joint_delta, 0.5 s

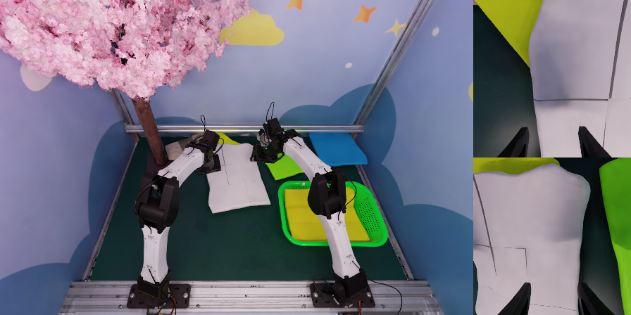R joints 22 139 132 -57 -16 19, 515 -46 97, 28 41 -87, 17 -91 -38, 51. L joints -18 121 99 -46 -6 -30, 473 166 82, 39 -1 -92, 20 -98 9, 52. Camera -120 54 879, 64 -1 -77, 0 -100 1

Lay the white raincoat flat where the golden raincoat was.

R499517503506503499501 L499500498510504507501
